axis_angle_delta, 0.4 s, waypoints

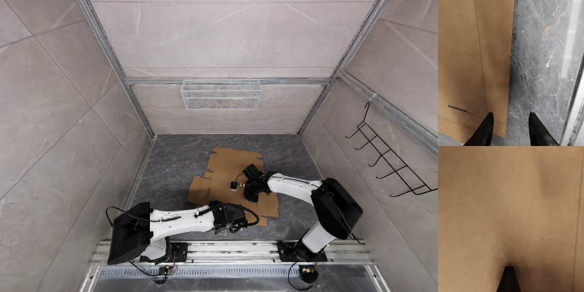R 253 -87 16, 8 26 -96, 98 -22 2, 0. L 120 57 58, 25 -2 -97, -96 12 -25, 38. Camera -51 66 801, 65 -1 -76, 0 -100 0

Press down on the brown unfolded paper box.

right position: -0.5 0.4 -1.4; rotation: 0.81 0.47 0.35 2.1
left position: 0.0 0.0 0.0; rotation: -0.87 0.02 0.50 0.6; gripper: 3.8
